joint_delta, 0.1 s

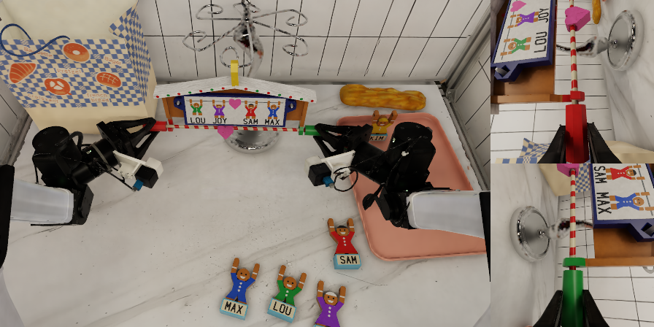R joints 5 106 46 48 -38 -87, 457 -156 147, 71 68 -17, 24 -2 97, 21. L joints 2 116 49 64 48 91, 473 189 145, 68 -74 -4, -5 1 -100, 20. Camera 4 5 714, 56 -1 -83, -1 -100 1

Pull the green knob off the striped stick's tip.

R493469465497540506479 L523500504498499505480
